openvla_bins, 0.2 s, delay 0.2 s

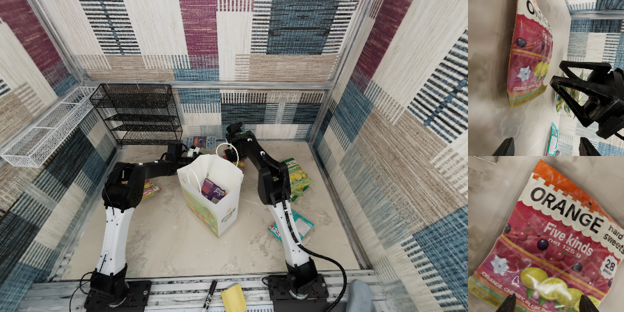R 0 18 993, -15 36 92, 93 -27 26, 49. L -121 38 954, 91 4 40, 31 -70 -64, 51. Camera 807, 1 -68 -73

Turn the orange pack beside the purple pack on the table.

128 130 134 130 137 138 138 128 128 128 128 128 128 143
